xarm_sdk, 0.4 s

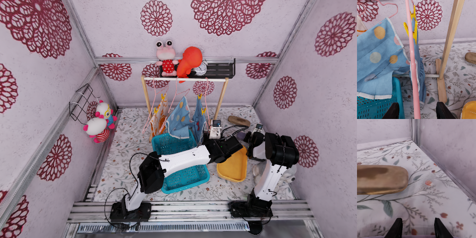R 446 -454 48, 84 -39 -38, -42 -91 1, 38. L 313 -101 255, 92 6 -39, 2 -100 -10, 46. Camera -129 63 896, 64 0 -76, -1 -100 0
right.set_servo_cartesian([446.1, -454.0, 48.2, 179.0, -67.8, -24.0])
right.set_gripper_position(346)
left.set_servo_cartesian([313.5, -100.7, 254.7, -166.1, -66.5, -11.6])
left.set_gripper_position(421)

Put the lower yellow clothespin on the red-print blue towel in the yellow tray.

right.set_servo_cartesian([443.4, -453.0, 43.3, 178.4, -66.7, -23.6])
right.set_gripper_position(347)
left.set_servo_cartesian([313.5, -100.6, 255.0, -166.1, -66.5, -11.6])
left.set_gripper_position(18)
